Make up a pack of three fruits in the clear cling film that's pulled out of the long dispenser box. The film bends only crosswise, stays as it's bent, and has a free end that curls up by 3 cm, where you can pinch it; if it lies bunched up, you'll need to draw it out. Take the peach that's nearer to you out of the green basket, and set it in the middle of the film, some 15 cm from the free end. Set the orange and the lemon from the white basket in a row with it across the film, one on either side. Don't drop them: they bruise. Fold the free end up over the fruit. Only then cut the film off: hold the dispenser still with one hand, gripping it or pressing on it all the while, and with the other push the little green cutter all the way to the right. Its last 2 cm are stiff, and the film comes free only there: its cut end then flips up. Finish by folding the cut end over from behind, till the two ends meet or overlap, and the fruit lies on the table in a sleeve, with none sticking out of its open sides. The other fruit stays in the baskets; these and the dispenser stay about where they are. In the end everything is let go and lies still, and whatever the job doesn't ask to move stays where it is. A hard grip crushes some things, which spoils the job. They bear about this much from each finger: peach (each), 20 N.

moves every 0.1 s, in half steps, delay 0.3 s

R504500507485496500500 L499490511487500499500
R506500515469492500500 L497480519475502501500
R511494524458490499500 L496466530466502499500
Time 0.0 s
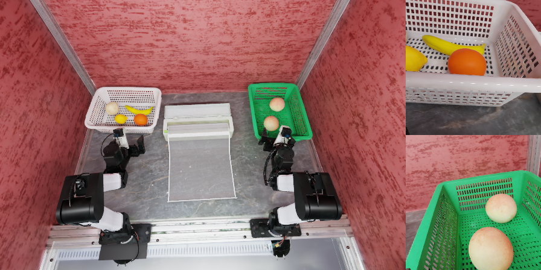C559 R581702375513509599599506486091 L418713375507530595599489497091

R508498527451486497500 L496462530463504500500
R503526520439484498500 L495484520452504501500
R501546512431482498500 L497502511446506500500
R500544508432482500500 L496506509444506499500
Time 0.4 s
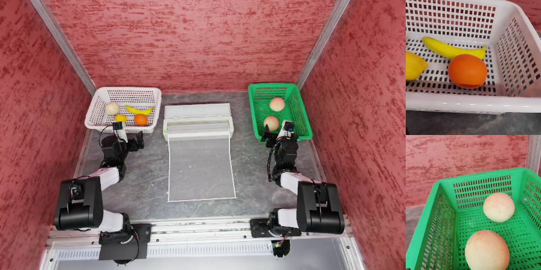C559 R583698378512517598599505487091 L417707380507537593599488497091

R500536506434482500500 L496508509444506499500
R499540504434482500500 L494516510441504498500
R500540500434482500500 L494516508441504498500
R502536499434482502500 L494516508443504497500
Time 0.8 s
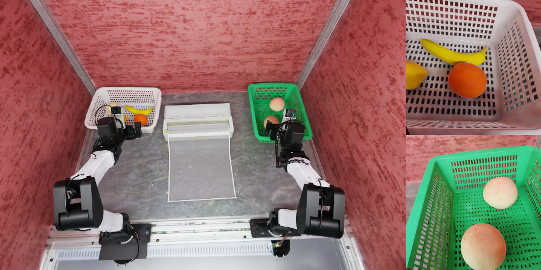C559 R585698383507542590600501492091 L417700387508553584599488498091

R503530497436482501500 L494516508444504499500
R503528495436482501500 L493520506444504499500
R502526491436482501500 L491522507444506499500
R501526489436482501500 L493528504444504499500
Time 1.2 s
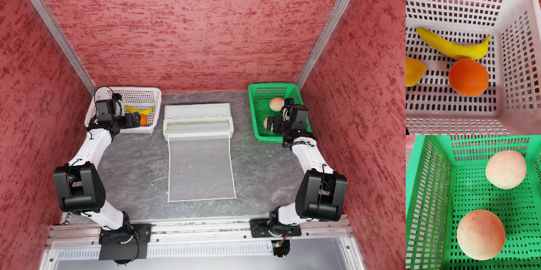C559 R587700388501569573600499499091 L416698394510573568599487500091

R501526487437482503500 L494532502446504499500
R501528483437484503500 L495546497450504499500
R501528481437484503500 L498552494454504500500
R500524471449488504500 L500546484463502500500
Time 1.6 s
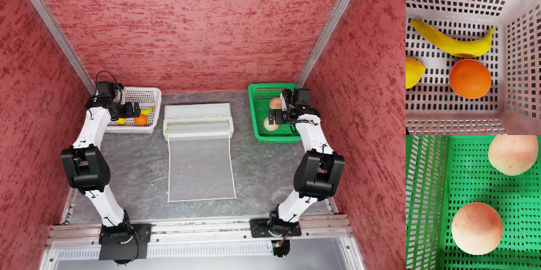C559 R589701393497585552600499506091 L415699402511585552599486501091

R499528467463492502500 L501542483473502499500
R499530465473494501500 L503534482482502501500
R503524482484496500500 L504530491488502501500
R505522496490498501500 L502528499492502502500
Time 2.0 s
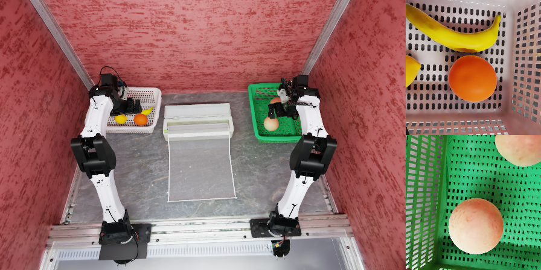C559 R589703395494594533599502512091 L415705404513592538599485502091

R507518502492498500500 L501526502494502502500
R507514502494498500500 L499526504
R507512504 L500526506
R505514505 L502528506
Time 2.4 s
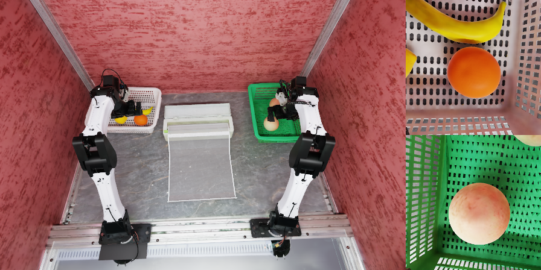C559 R589707393493596527599503513091 L415708404513593535599485503091

R505512505 L501528504
R505510503 L502524499
R506506498 L503520497494502502500
R506502498 L503518495494502502500
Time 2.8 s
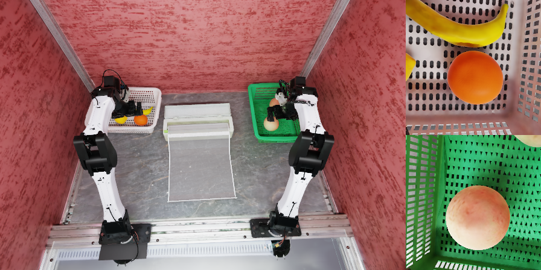C559 R589708394493596527599504513091 L415709405513593536599485503091

R506502498 L503518495494502502500
R506502498 L502518493492502502500
R504504499 L503516495494502502500
R501504496 L503510495
R501504496 L503500495
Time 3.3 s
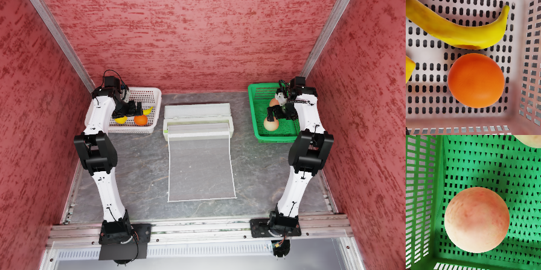C559 R590708395493596527599503513091 L414711406513593535599485503091

R499502496 L501496496
L499496496
L499496498
L500496500
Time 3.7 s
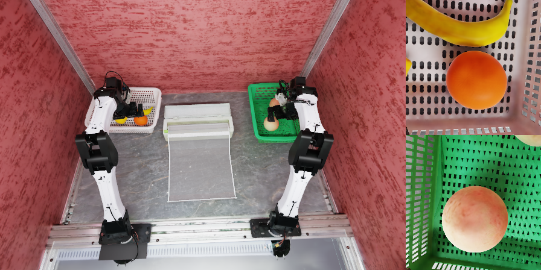C559 R590709394493596526599503514091 L415713405513593533599486502091

L500496500
L500496500
L500494500
L500496500
L500496500
L500496500
L500496500
L500496500
L500496500
L500496500
L500496500
L500496500
L500496500
L500496500
L500496500
L499494502
L499492502
L499492502
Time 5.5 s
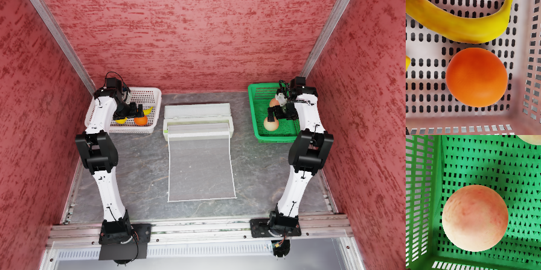C559 R590709394493597525599503514091 L415713405513594532599486502091

R498528509 L499492502
R497554518 L499492502
R496574522 L499492502
R497582519 L499492502
R495568518 L499492502
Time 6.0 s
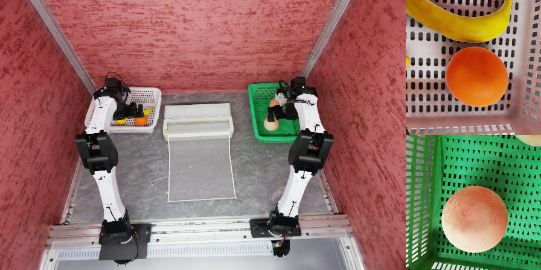C559 R590709395493596526599503514091 L415713405513594532599486502091

R495550518 L499494502
R492536517 L501496502
R491532513
R492532508
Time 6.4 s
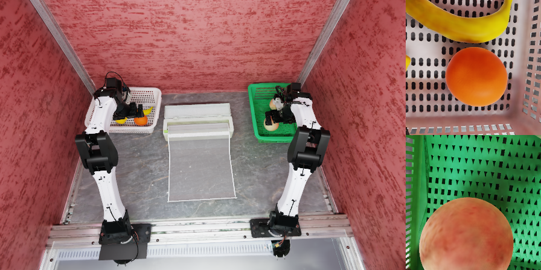C559 R590721397493597524599504514091 L415713405513594533599486502091

R491532505
R492532502
R492534502
R494534502
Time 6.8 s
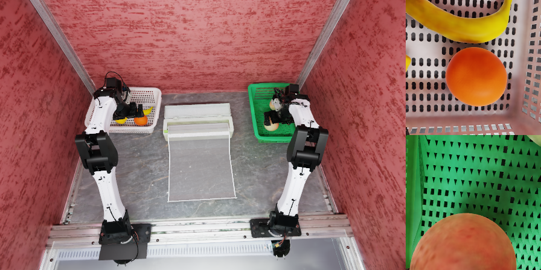C559 R590724399493596526599503514091 L415713405513594533599486502091

R496528501498502501495
R495522497496502501495
R495516497498502501495
R497514497498502501495
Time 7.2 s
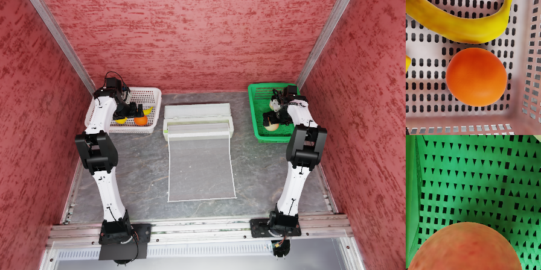C559 R590726400493596526599503514090 L415713405513594533599486502091

R497514497498502501495
R496514495498502501495
R496512495498502501495
R497508497498502501495
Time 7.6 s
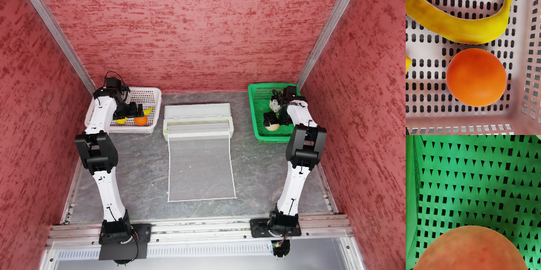C559 R590727400493596526599503514082 L415712405513594533599486502091

R498502501498500501495
R498500501500500500495
R500500500500500500495
R500498500500500500495
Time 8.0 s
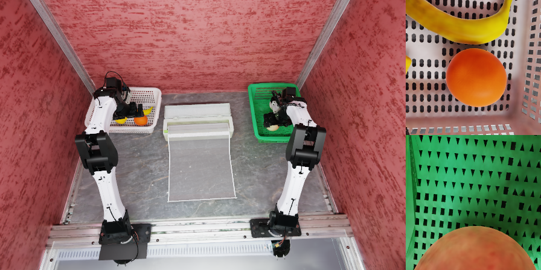C559 R589729400493596525599504513075 L415712405513594533599486502091

R500498500500500500495
R500498500500500500495
hold
hold
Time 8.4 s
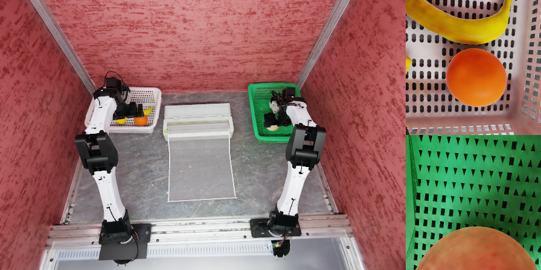C559 R589729400493596525599504513070 L415712405513594533599486502091

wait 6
R502466491500500500495
R503432482500500500508
R502390468
R502352462
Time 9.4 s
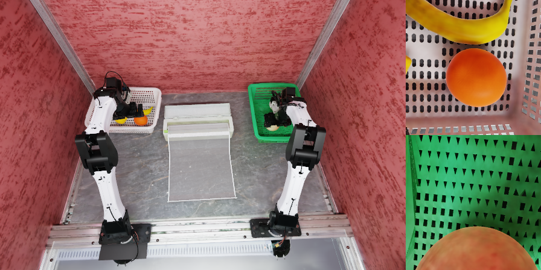C559 R589729400493597525599504513069 L415712405513594533599486502091

R480330450508496498500
R480358460510494497500
R462370446508492498500
R443408445504488501500
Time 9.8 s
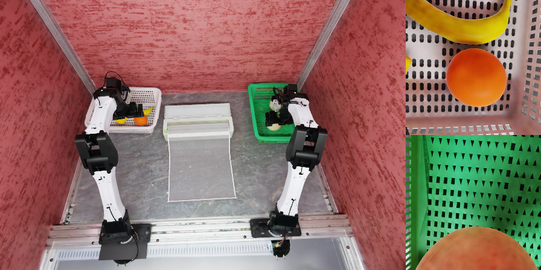C559 R589717396493597522599505512069 L415712405513594533599486502091

R426428442502484501500
R419434441504482501500
R443450453504488501500
R446458457506490500500
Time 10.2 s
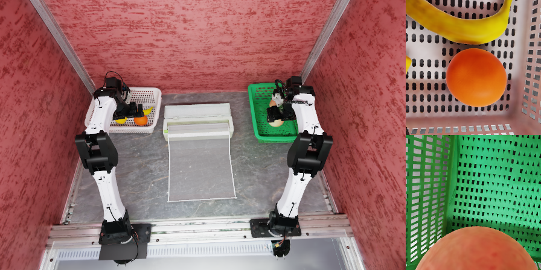C559 R582704389493597523598504517069 L415712405513594533599486502091

R442466456506490500500
R430466451506488500500
R441462467509488502500
R441462469511490501500
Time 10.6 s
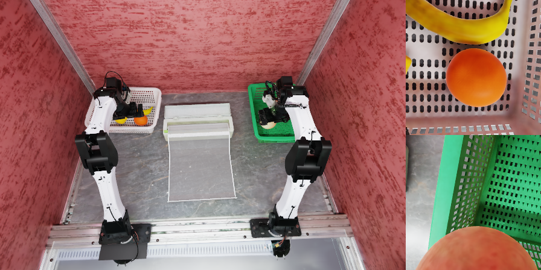C559 R572701382491598520597504525069 L415712405513594533599486502091

R440466465511490501500
R431472455509488502500
R443470468511490503500
R442470470511490503500
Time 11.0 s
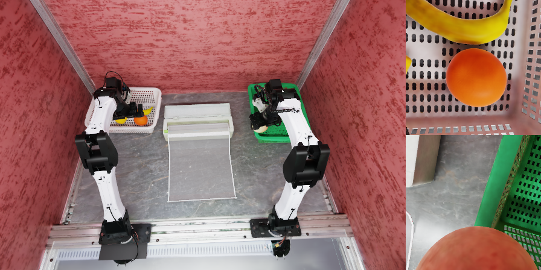C559 R561699377490598519595504532069 L415712405512594533599486502091

R442476470511490503500
R432480463511488503500
R444480470511490503500
R442480472512492505500
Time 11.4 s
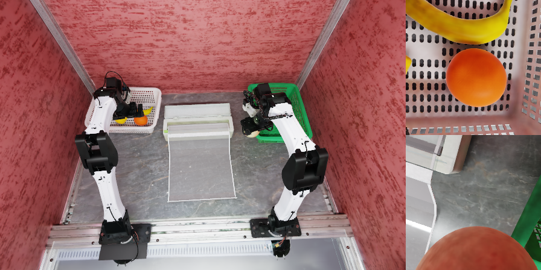C559 R551699371489598518592504539069 L415712405512594533599486502091

R442484472512492505500
R432490465512490505500
R444486472510490506500
R443488474512490505500
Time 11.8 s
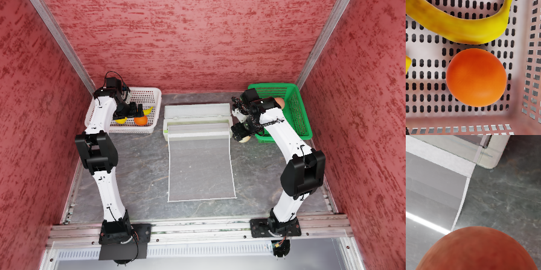C559 R541700365488598517589503545069 L415712405512594533599486502091

R444492476512492507500
R433500467510490506500
R443492474510492507500
R444492478510492507500
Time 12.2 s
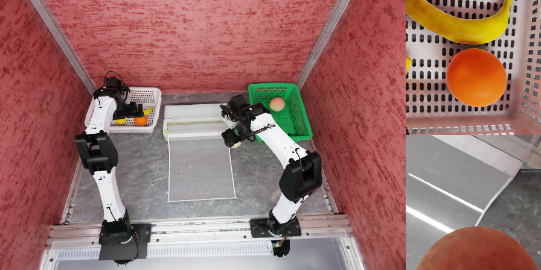C559 R531703360487598516586503551069 L415712405512594533599486502091

R442500479510492507500
R434508471510488507500
R445504476510490506500
R444508478508490508500
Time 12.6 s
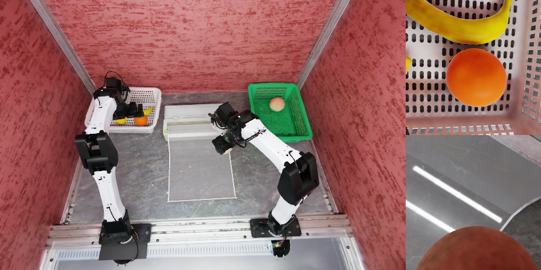C559 R522705355485598515582503557069 L415712405512594533599486502091

R441512481508492508500
R433524475508490506500
R445520480505492505500
R450534483505492505500
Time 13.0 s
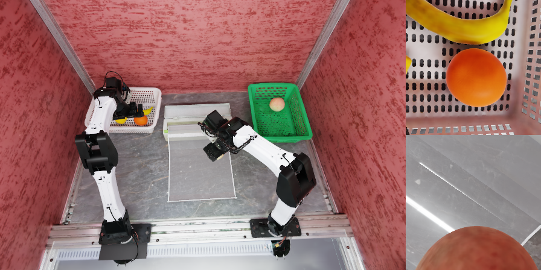C559 R512708349483597516578503563069 L415712405512594533599486502091

R456546490505496505500
R453556488505496505500
R458544491505496505500
R468538498506498507500
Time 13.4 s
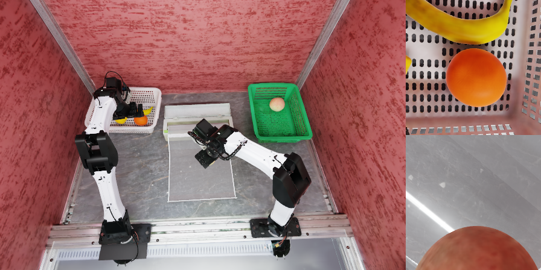C559 R504713344482597515574503568069 L415712405512594533599486502091

R479532508508500508500
R486532510506502507500
R488532508505500505500
R487526506505500505500
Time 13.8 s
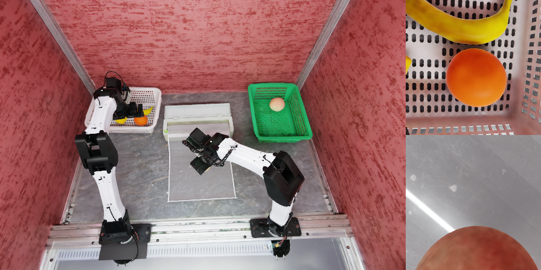C559 R499722341482597514572503569069 L415712405512594533599486502091

R487518506506500507500
R489514505506500507500
R489514505505500505500
R491514505505500505500
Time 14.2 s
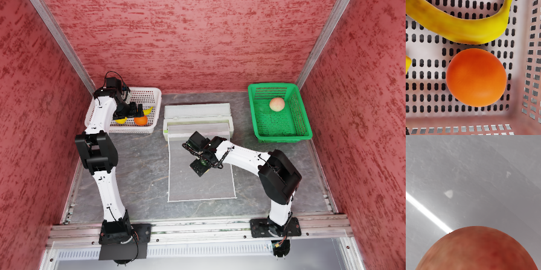C559 R499727341482597514572503569069 L415712405512594533599486502091

R491516505505500505500
R493510504
R493504506
R493500506
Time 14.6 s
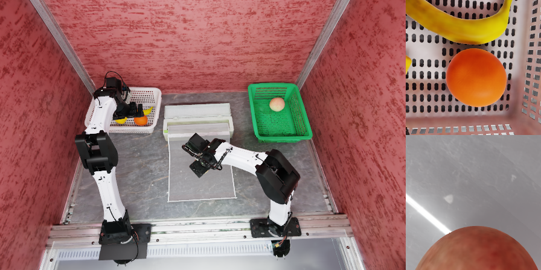C559 R498730342481597515572503569069 L415712405512594533599486502091

R495500504
R497500503
R497500503
R497498503
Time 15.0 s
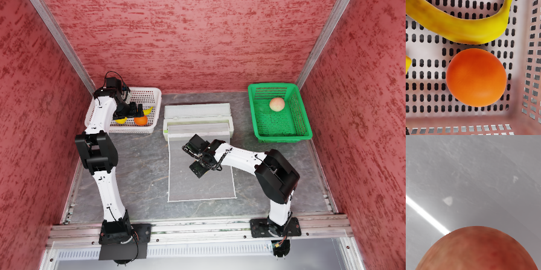C559 R498731342481597516572503569069 L415712405512594533599486502091

R497496503
R497496503
R497496503501500502522 L504526513
R497496503501500502522 L510552528
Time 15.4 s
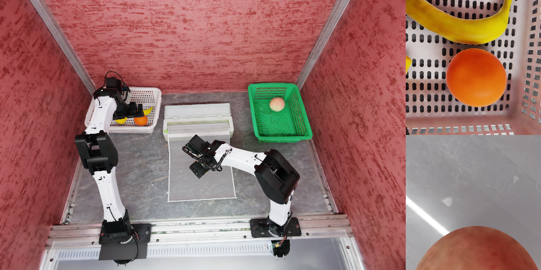C559 R498731342481597516572503569069 L415712405512594533599486502091

R500498500500500500513 L514572536
R509478493 L517600539
R515456487 L517622537492498500500
R520436484 L514628536492498500500
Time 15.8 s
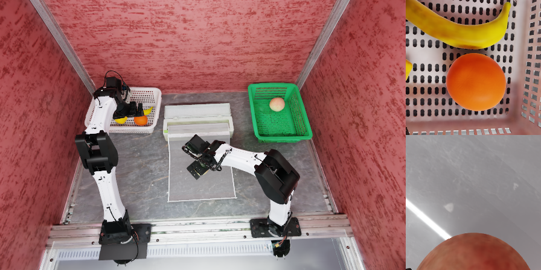C559 R497731343479596517572503569090 L415713408512592536599486501091

R531412485 L508600523494498500495
R539396489 L504568513496498499495
R549394489 L502544506496498499495
R541424491 L502540499494498500495
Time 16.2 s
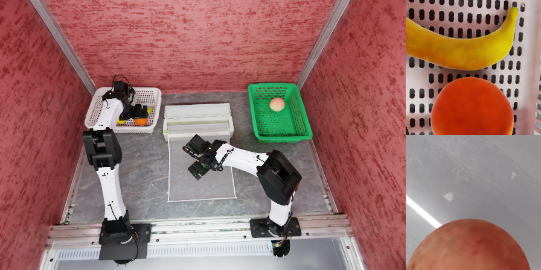C559 R498728341480597516572503569090 L418725412513593535599486501090

R556440493501510498500 L503542495492498500495
R569448493502518499500 L503542495492498500495
R579446494504526499500 L503542495492500500495
R593452497506532500500 L502536493492500500495
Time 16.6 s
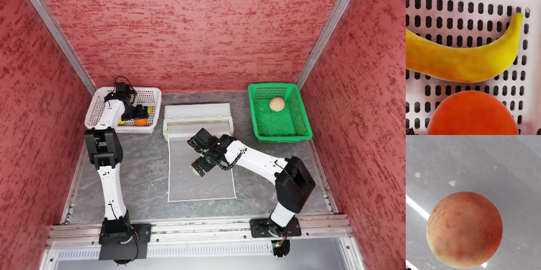C559 R503715340479596519573503568090 L418726414512592536599486501082

R598462500506534498500 L502522493496500499495
R597476498505534496500 L501506496498500499495
R598478502506536498500 L499498498500500500495
R598478502506536498500 L499496498500500500495
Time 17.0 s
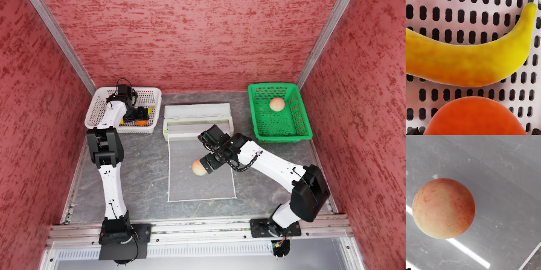C559 R514707340479594526582502558090 L418732413512594533599486502074

R594478503506534500500 L499496498500500500495
R594476503508534500500 L501496498500500500495
R594476501508534500500 L499496498500500500495
R591478500506532498500 L499496498500500500495
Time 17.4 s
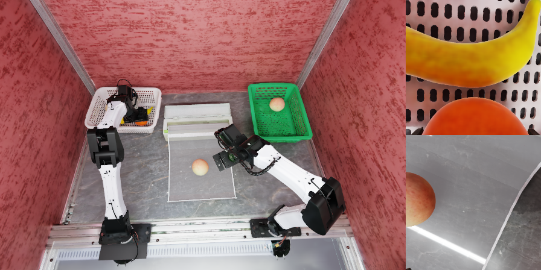C559 R528704342484593533591501542090 L418732413512594533599486502068

R594478501506534498500 L499496498500500500495
R593480499506532498500 L499496498500500500495
R589484498504532499500 L499496498500500500495
R562486493504522499500 L499496498500500500495
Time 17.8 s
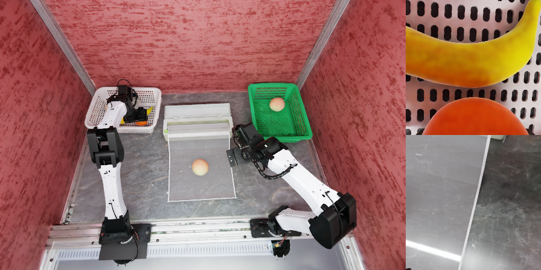C559 R541701344489591541597501526090 L418732413512594533599486502063

R550488492501514498500 L500496500500500500508
R545492492499510498500
R546490493499508498500
R542490493 L500496500
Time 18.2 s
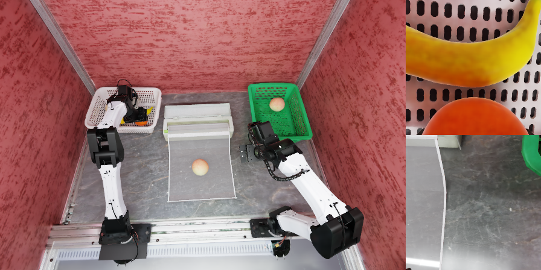C559 R552698345494589545599501512090 L418732413512594533599486502062

R530492489498500501500
R524492489
R520492488498498501500
R518492489
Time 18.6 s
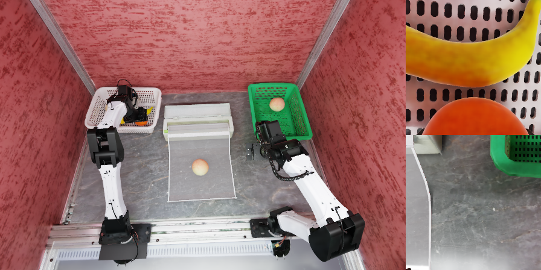C559 R559697346498589546600500505090 L418732413512594533599486502062

R516490489500498500500 L500496500
R516490491 L501496502
R510492491 L501496502
R506492490 L501496502
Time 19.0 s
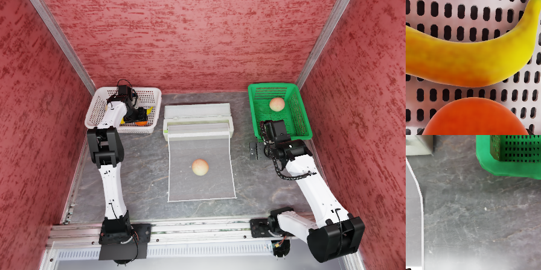C559 R562697346499589546600500504090 L418732413512594533599486502062

R501494489 L501496502
R501494489 L501496502
R501494489 L501496502
R501494489 L501496502
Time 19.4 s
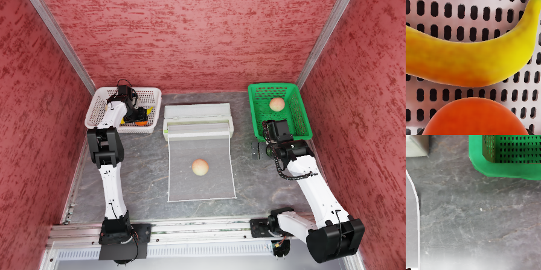C559 R563697346499589547600499503090 L418732413512594533599486502062

R500494492 L501496502
R500496494 L501496502
R499496498 L501496502
R500496500
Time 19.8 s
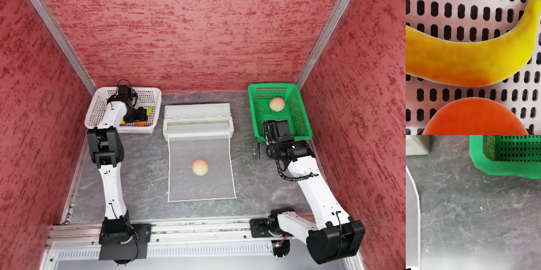C559 R563696345498589546600500504090 L418732413512594533599486502062

R499496502
R499494504
R499494504
R499494504
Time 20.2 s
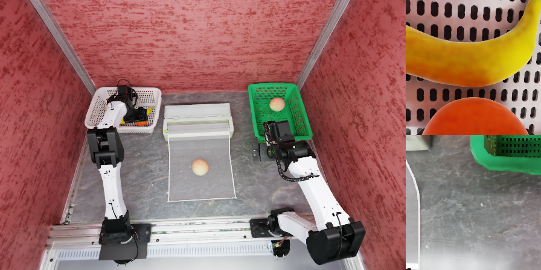C559 R563696344498589545600500505090 L418732413512594533599486502062

R499496504
R501496502
hold
hold
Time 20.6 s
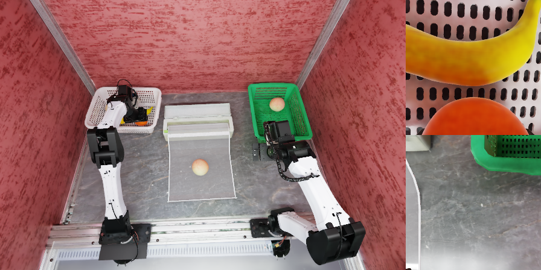C559 R563696344498589546600500505090 L418732413512594532599486502062

L494464487
L491428474
L484386459
L480358452
L481350445
L477358438
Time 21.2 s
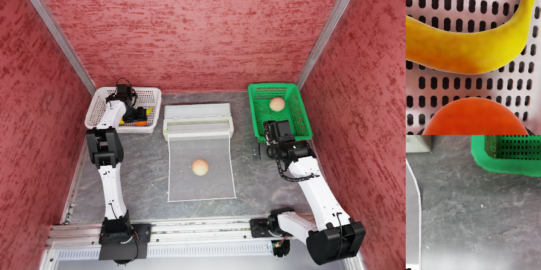C559 R563696345498589546600500505090 L418725410512594532599486503062

L493386417494506500500
L513410399489512499500
L539454396489524499500
L557488405489534499500
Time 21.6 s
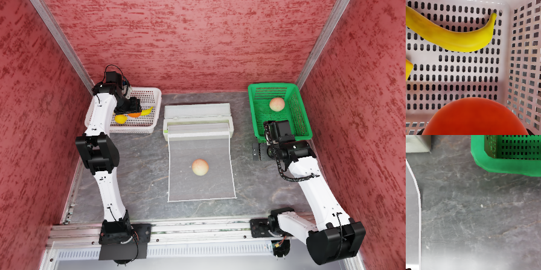C559 R563696345498589546600500505090 L417699404511592537599487502062

L567516421489540499500
L575528435493542498500
L575532442495542497500
L572526445499542496500
